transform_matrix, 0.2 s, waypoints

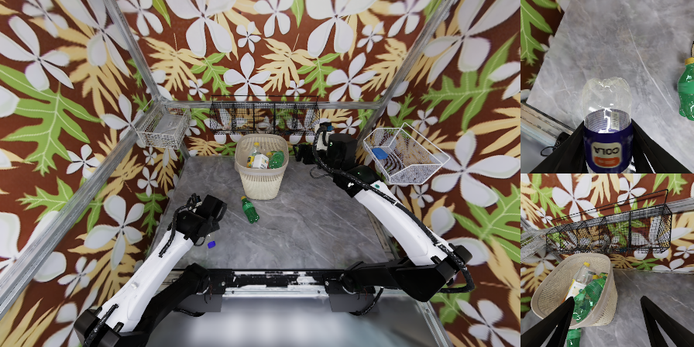R 419 -114 382, 89 33 -32, 26 -93 -25, 87. L 193 293 151, 37 27 -89, 43 -90 -9, 55. Camera -48 64 797, 63 0 -78, 0 -100 0
right matrix: 0.379 0.261 0.888 0.419 -0.139 -0.933 0.333 -0.114 0.915 -0.250 -0.317 0.382; gripper: 0.087
left matrix: 0.826 0.429 0.366 0.193 0.349 -0.899 0.267 0.293 0.443 -0.092 -0.892 0.151; gripper: 0.055

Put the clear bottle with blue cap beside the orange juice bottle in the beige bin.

right matrix: 0.407 0.285 0.868 0.410 -0.094 -0.932 0.350 -0.134 0.909 -0.224 -0.352 0.372; gripper: 0.093
left matrix: 0.846 0.365 0.388 0.190 0.307 -0.929 0.206 0.284 0.436 -0.055 -0.898 0.193; gripper: 0.014
